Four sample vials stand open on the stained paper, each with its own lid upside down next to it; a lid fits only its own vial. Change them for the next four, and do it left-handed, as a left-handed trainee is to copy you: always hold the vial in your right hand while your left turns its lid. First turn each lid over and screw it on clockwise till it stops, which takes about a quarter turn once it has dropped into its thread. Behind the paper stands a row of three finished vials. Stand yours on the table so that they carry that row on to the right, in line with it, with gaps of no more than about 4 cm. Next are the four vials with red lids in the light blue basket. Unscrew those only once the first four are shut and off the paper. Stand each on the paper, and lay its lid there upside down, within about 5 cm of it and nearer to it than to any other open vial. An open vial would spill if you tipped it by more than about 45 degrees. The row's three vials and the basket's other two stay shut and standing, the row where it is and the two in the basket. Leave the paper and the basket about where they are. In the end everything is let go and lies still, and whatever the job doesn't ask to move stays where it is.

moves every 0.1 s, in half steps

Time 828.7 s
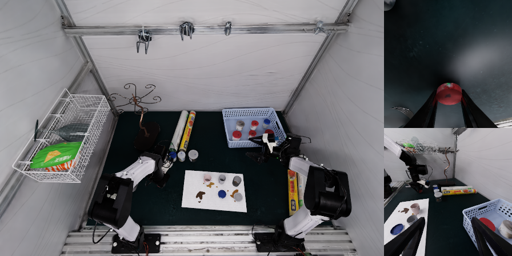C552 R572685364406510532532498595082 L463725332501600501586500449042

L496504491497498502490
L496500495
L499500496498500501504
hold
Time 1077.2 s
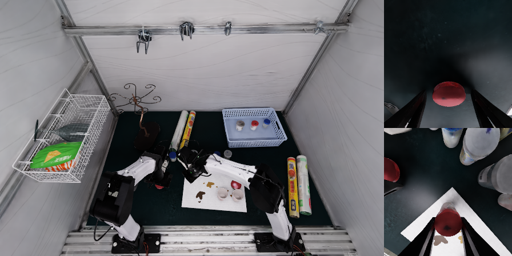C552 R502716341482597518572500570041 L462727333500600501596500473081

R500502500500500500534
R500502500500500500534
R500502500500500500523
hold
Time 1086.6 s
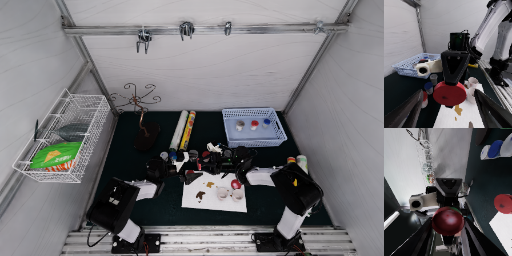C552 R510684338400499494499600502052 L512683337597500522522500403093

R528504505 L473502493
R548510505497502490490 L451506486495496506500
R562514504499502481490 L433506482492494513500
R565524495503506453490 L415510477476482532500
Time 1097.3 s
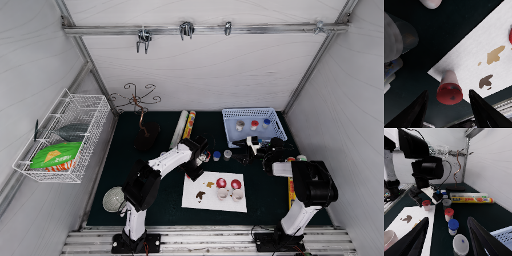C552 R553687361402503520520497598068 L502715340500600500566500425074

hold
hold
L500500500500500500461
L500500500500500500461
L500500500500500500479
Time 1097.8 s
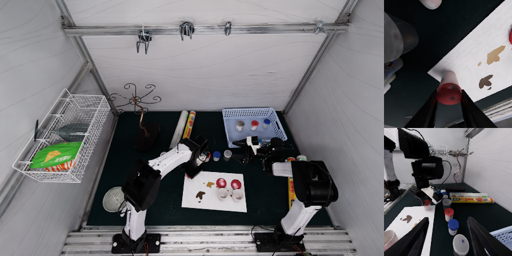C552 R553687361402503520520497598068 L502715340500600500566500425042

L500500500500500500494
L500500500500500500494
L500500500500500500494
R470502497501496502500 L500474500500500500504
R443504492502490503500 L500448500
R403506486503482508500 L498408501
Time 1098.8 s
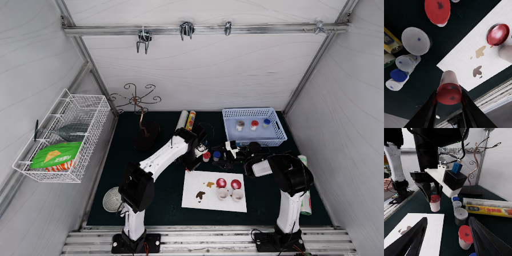C552 R526694356400499502502499600074 L500698344507600503563498422042

R373476491516482518500 L461392555529560427500
R402476494513486515500 L477412551530560429500
R429476497512492513500 L501434536528558440500
R464478504509498509500 L525458514521546458500
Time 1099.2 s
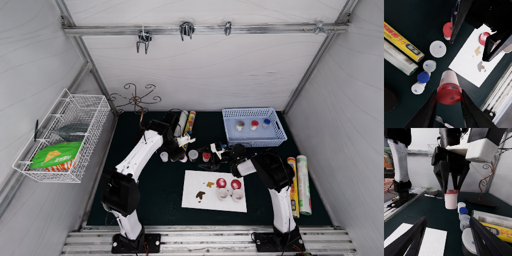C552 R510693353401493492492495600075 L490688352534594508546491412042

R483480507507502507500 L533466498515534470500
R493482507505502506500 L526470496512522479500
R495482506504502505500 L522468496510514483500
R495484506505502504500 L518470497508510487500
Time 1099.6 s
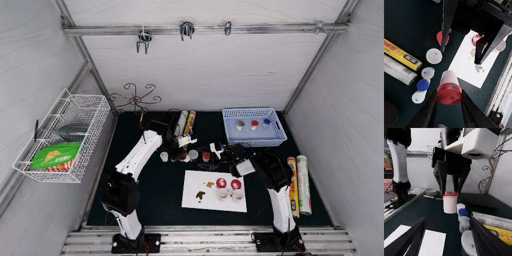C552 R510693354401492492493494600075 L493688352541591507537490408042

R495484506505502504500 L515472497508508487500
R496486505 L510472497507506490500
R497490502 L509476499507504493500
R497494500 L504486499
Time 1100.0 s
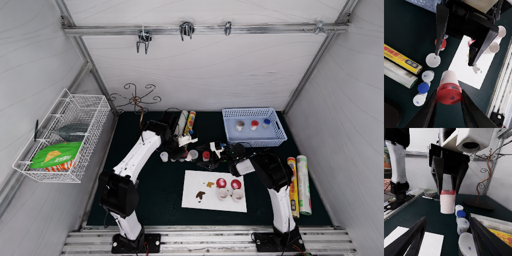C552 R509691355401491493494492600075 L494685352546589508534491406042

L501496502
hold
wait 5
R484502499
R472504498
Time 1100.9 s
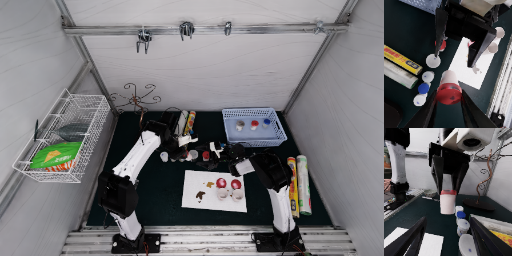C552 R508690354401491493494491599075 L495684352546588508534491406042

R453506497
R444514498
R447518501
R452518505495502496500
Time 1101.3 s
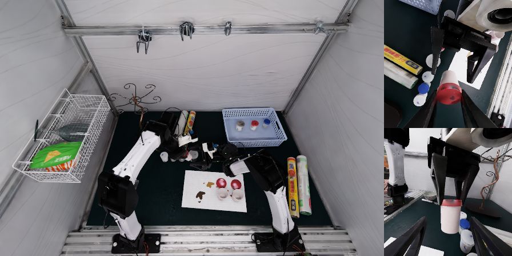C552 R499689352401489491492490599075 L495684352546588508534491406042

R467516509495504496500
R475516510495504496500
R489518508496504495500
R495520506
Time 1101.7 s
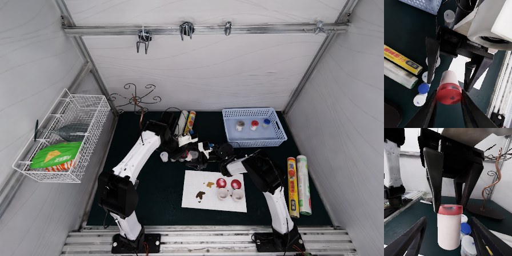C552 R495689353401490492493491599075 L495684352546588508534491406042

R499518506
R499516506
R500516503
R500514503
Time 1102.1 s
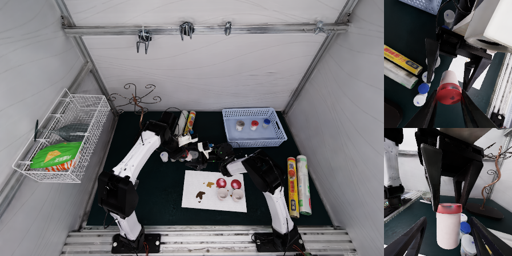C552 R495690353401490492493492599075 L495684352546588508534491406042

R500514503
R500510503
R501506502
hold
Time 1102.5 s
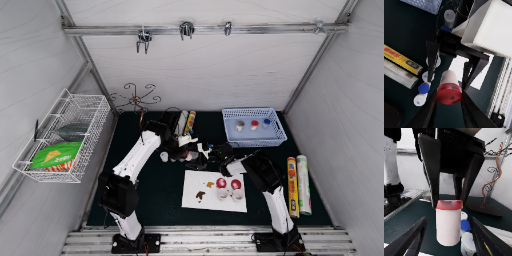C552 R495692353401491493493493599075 L495684352546588508534492406042

hold
hold
R500498500501500502460
R500498500500500500460
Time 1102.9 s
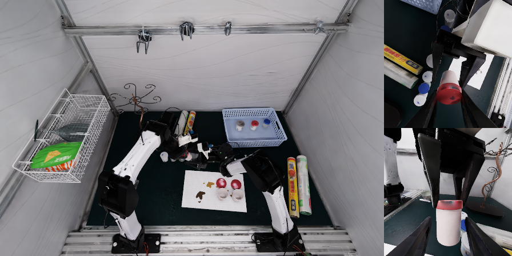C552 R495692354401492493493492599048 L495684352546588508534492406042

R500498500501500502464
R500498500501500502486
R500498500500500500488
R500498500500500500488
R500498500500500500488
L500500500482466496500
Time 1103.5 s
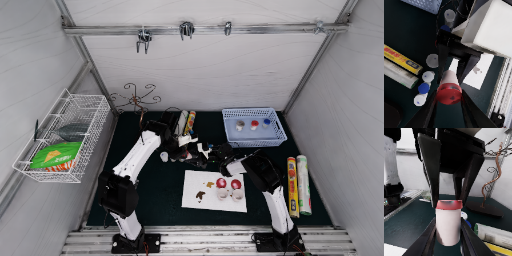C552 R495692354401491493493492599036 L495684352546589508535491407042

L500500500465434493500
L500500500450406489500
L500500500442392488500
L500500500439386487500
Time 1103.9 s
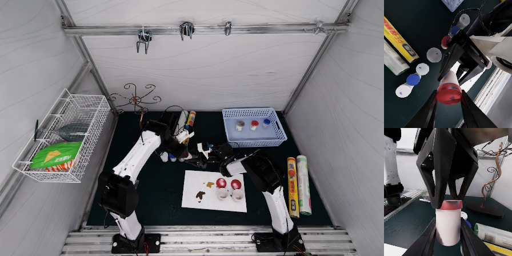C552 R495692354401491493493492599036 L495684352546589509568472432042

L500500500436382487500
L500500500435380485500
L502500499435378485500
L502500499435378485500
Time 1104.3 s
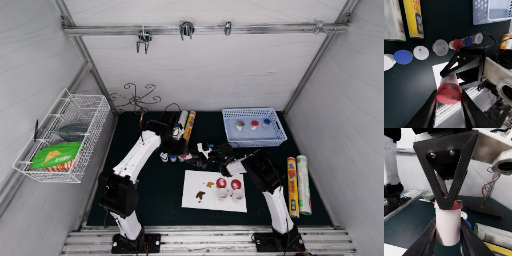C552 R495692354401491493493492599036 L494684352545589509589456490042

L502500499435378485500
L502500499453412489500
L502500499470444492500
L500496497485472496500
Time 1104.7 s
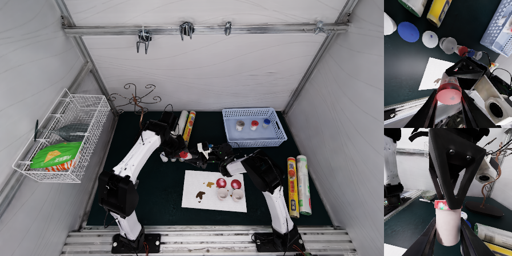C552 R495692354401491493493492599036 L494684353545589509582455535042

L499494498490486497500
L495486496496492498500
L490478497
L489476495
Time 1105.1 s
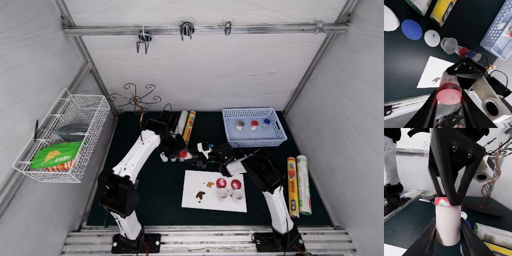C552 R495692354401491493494493600036 L493683353545589509580456540042

L488472494
L491480494
L495488489
L496494488
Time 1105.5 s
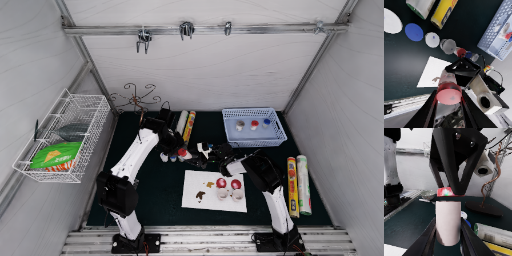C552 R495692354401492493494493600036 L492681353545589510580455540042

L496496488
L497496490
L497496490
L499496491
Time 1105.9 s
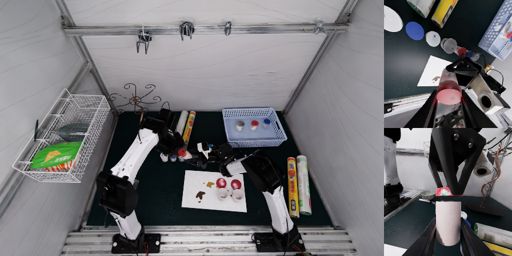C552 R495692354401492493494493600036 L492681353545589509580455541042

L500496493
L498496494
L499496496
L498496497
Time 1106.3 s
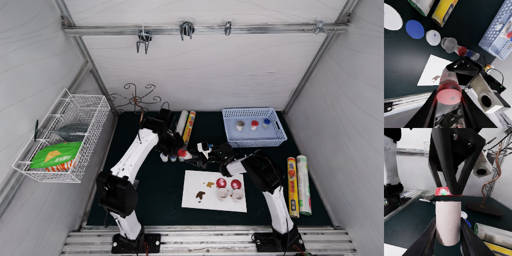C552 R495692354401492493494493600036 L492681352545589508579455541042

L492484496
L487472495
L477464492501504502500
L470456489504510505500
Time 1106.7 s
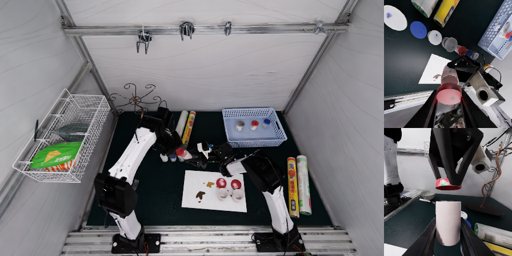C552 R495692354401492493493493600036 L490677352545589509580455541042

L455490475505528514500
L446524462506544523500
L429576445508566536500
L416610437512584548500
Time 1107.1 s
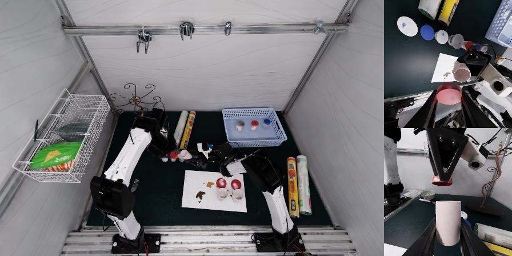C552 R495692354401492493493493600036 L482680346539592503590461522042

L407630436515596556500
L405630447521604556500
L409624462525600551500
L415620470525596549500
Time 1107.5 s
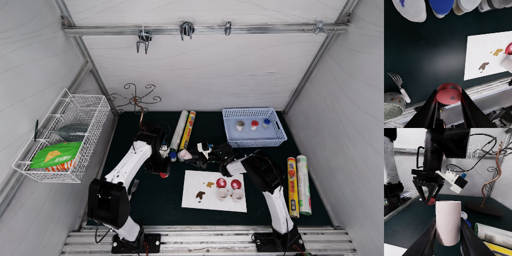C552 R495692354401492493493493600036 L470701333516598493596483477042

L437610491524574537500
L455604505521554529500
L474590521517532517500
L486580525514520512500
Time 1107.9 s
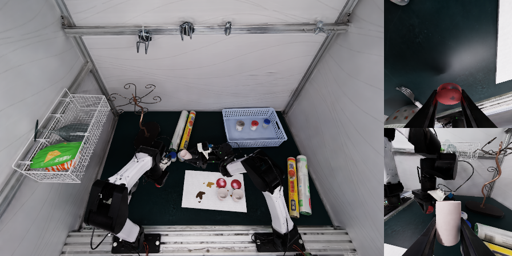C552 R495692354401492493493493600036 L463716330504600497588495453042

L493566525510512507500
L496562518506508508500
L495550511503504508500
L495538506500502507500
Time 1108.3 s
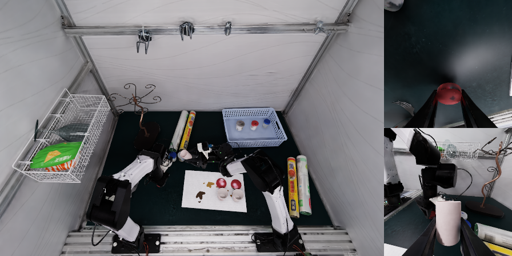C552 R495692354401492493493493600036 L463722332503600501587498450042

L494528502500502507500
L493524497497502507500
L494522495496502508500
L493520493496502508500
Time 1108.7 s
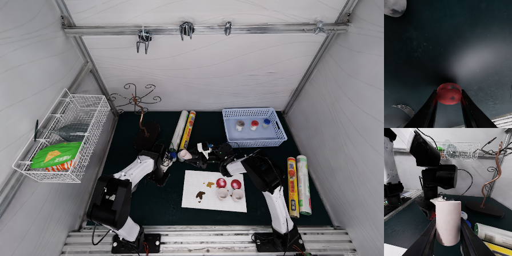C552 R495692354401492493493493600036 L463723333504600503587498450042

L493522493496502508500
L491522491495502506500
L494518492495502506500
L496510495496502505500
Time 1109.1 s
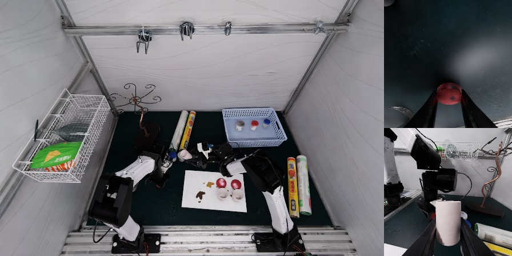C552 R495692354401492493493493600036 L462725333501600500587499450042

L499504498
hold
hold
L502502499
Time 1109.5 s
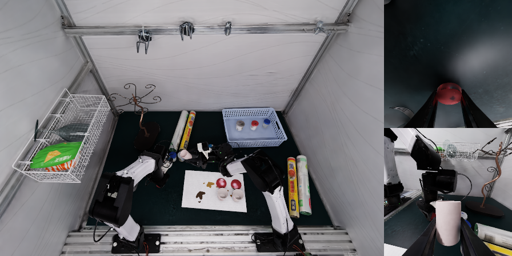C552 R495692354401492493493493600036 L462726333500600500586500450042

L502506499
L502506499500500500529
L499504498500500500529
L500502500500500500518
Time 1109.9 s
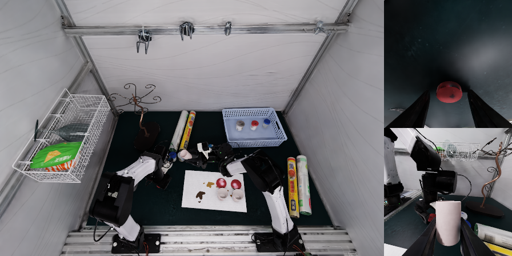C552 R495692354401492493493493600036 L462726332500600500586500449069

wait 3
L500474500500500497500
L499446498503498493500
L502392499510498473500
L506342505522496452500
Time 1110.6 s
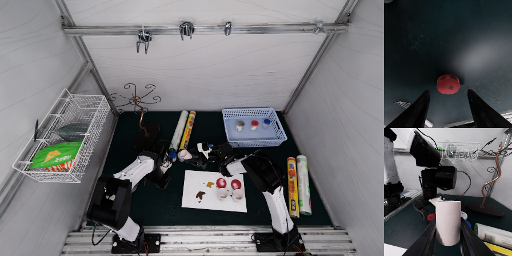C552 R495692354401492493493493600036 L462720332504600502586497449069

L510310507529494437507
L517308500529496430507
L536334499521502433507
L552354500516504437500
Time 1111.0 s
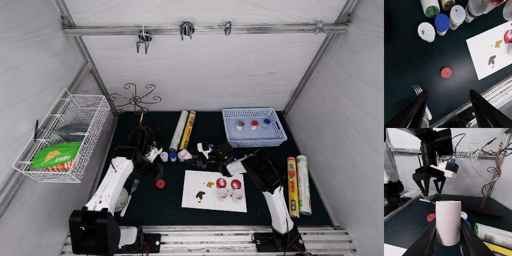C552 R495692354401492493493493600036 L461693335531593519586481452078

L572378515511506447500
L584392528512504455500
L601416548508502467500
L615440560503500473500
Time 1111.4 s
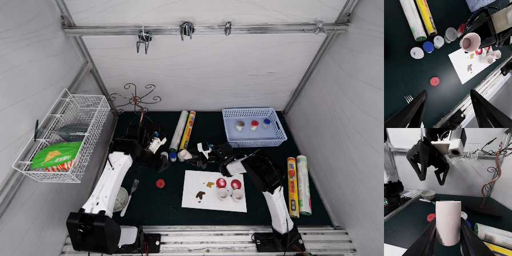C552 R495692354401492493493493600036 L473680340546586522580470448079

L613460569500498480500
L605466575504492485500
L580478560506490488500
L559490548507490490500
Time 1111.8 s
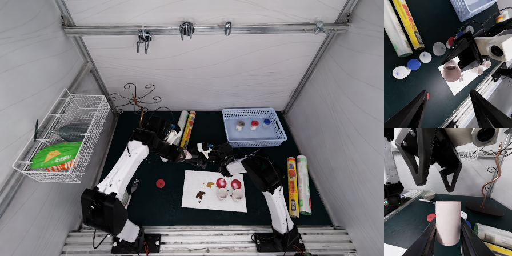C552 R495692354401492493493493600036 L489680348550584519578465448079

L537502535507490493500
L528512529507492493500
L525520524508494494500
L524526520505496494500
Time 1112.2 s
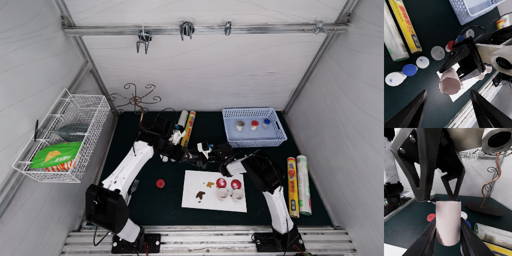C552 R495692354401492493493493600036 L493684350551584521579465449079

L521516519506496495500
L518508519506496495500
L512498516506496495500
L508494514505496494500
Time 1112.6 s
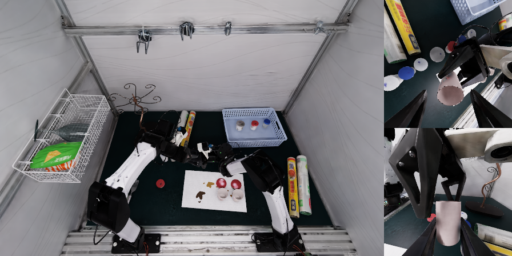C552 R495692354401492493493493600036 L494686351551583522579465449079

L507492513504496495500
L504492509504498495500
L504492509
L504492509
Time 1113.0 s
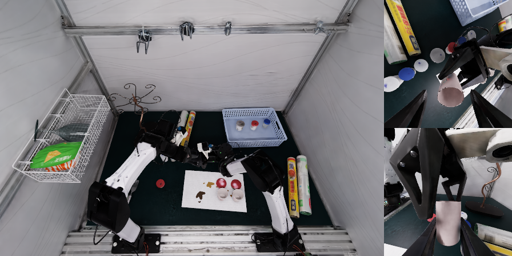C552 R495692354401491493493493600036 L495686352551583523579465449079

L505494506
L504494505
L502496503
hold
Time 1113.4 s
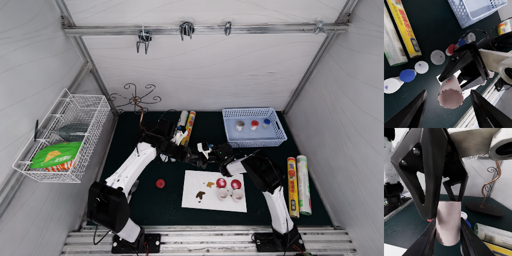C552 R495692354401491493493493600036 L495686352551582524579465450079

hold
hold
L502498499499500498460
L502498499500500500460
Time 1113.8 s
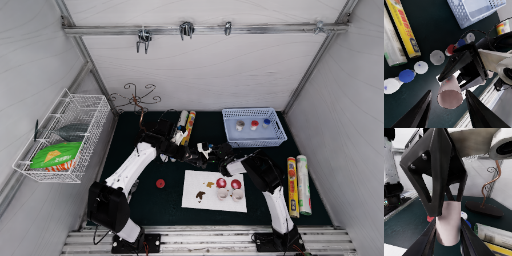C552 R495692354401491493493493600036 L495686352552582524579465449051

L502498499500500500470
L500500500500500500491
L498500501500500500493
L500500500500500500493
L500500500500500500493
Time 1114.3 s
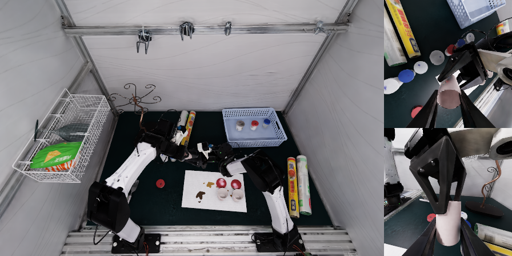C552 R495692354401491493493493600036 L495686352552582524579464449039

R500500500500500500540
R500500500500500500540
R500500500500500500532
R500500500500500500506
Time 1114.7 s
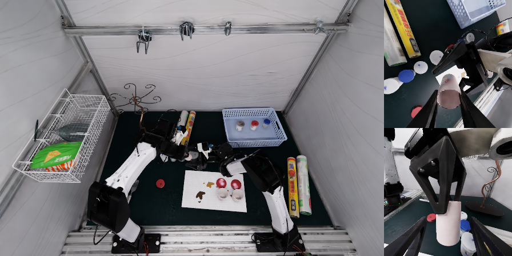C552 R495692354401491493493492600077 L495686352552582524579464449039

hold
hold
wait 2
R520502500 L492498499
R538504502 L483498497
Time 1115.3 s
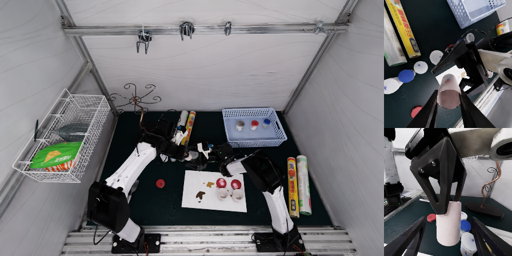C552 R496691353401491493493492599078 L495686352552582524579464450039

R569508510496504498500 L485500486499502506490
R591512521494508495500 L484502474499506508490
R609510545483524487500 L517512441499514523490
R616506562476534480500 L544520414500522534504
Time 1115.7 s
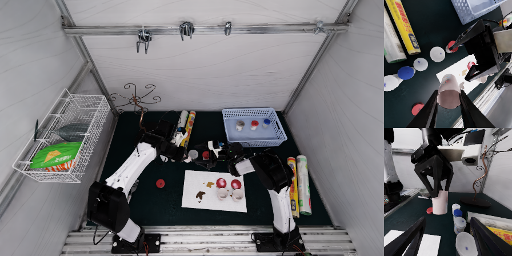C552 R510692358400494501502495600078 L496688349549585520579467448038

R618506578469544473500 L574524387503528545500
R619516590462552468500 L580528381503526549490
R622536597453558465500 L568532389503520552490
R624554598446562462500 L559534401504516554490
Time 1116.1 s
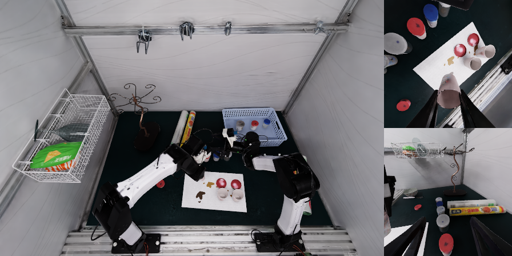C552 R529686372404506528528504596078 L514692327534593510570482431038

R627562598442562460500 L548544426506510550504
R630554599445564461500 L536552444509506543500
R633546596448562461500 L512562472508500531490
R634546591448562461500 L500566493510496520490
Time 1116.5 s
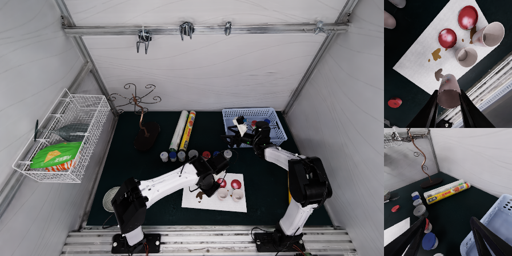C552 R549688389421530553559516579078 L522702316517598507566494425039

R636546587446562462500 L493566507508494511490
R638548583446564462500 L490572510509496509504
R640560582443564465500 L495560513509496506500
R643578579440566464500 L498548514508498504490
